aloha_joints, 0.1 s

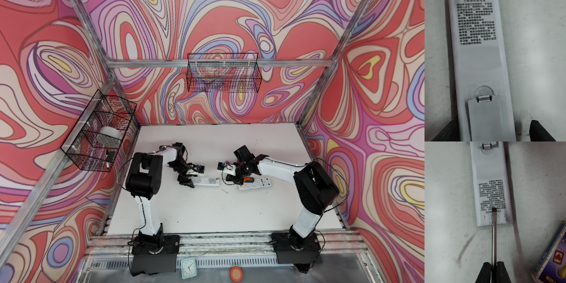R joints 35 101 61 -25 -23 -41, 286 -27 64, 10 55 -83, 98 -17 0, 4. L joints -12 113 69 -51 31 89, 300 156 23, -18 -49 -86, -98 18 10, 63. Camera -141 57 891, 64 -1 -77, -2 -100 -1
[-0.206, 1.974, 1.203, -0.885, 0.536, 1.559, 0.71, 0.610, 1.766, 1.059, -0.444, -0.410, -0.713, 0.05]

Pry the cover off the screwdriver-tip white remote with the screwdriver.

[-0.238, 1.920, 1.245, -0.877, 0.522, 1.523, 0.72, 0.610, 1.766, 1.059, -0.444, -0.410, -0.713, 0.00]
